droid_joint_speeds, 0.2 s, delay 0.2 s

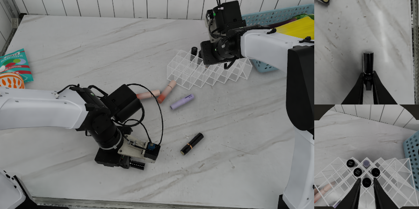R joints 19 114 83 -20 2 2, 491 -147 86, 59 16 -79, 27 -96 1, 31. L joints -45 90 45 -37 12 55, 160 85 17, -6 -25 -97, -98 21 0, 19. Camera -149 -21 728, 57 4 -82, 6 -100 -1

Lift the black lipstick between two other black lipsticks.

[0.02, -0.34, -0.07, -0.19, -0.12, 0.13, 0.67, 0.11, -0.26, 0.19, -0.25, 0.17, -0.03, 0.92]
